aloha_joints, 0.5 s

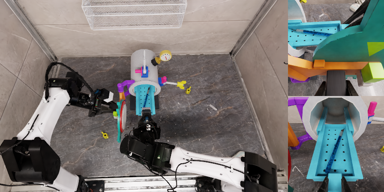R joints 72 96 63 -16 62 46, 265 13 189, 93 0 -36, 0 -100 0, 18. L joints -1 100 82 -77 59 95, 306 149 204, -7 -86 -51, -100 8 0, 24. Camera 33 30 838, 45 -2 -89, -4 -100 0
[-0.020, 1.743, 1.436, -1.338, 1.025, 1.656, 0.26, 1.251, 1.670, 1.105, -0.287, 1.086, 0.798, 0.19]

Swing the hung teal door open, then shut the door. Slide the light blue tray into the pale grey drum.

[-0.020, 1.744, 1.436, -1.337, 1.025, 1.655, 0.14, 1.102, 1.749, 1.151, -0.065, 0.978, 0.588, 0.04]
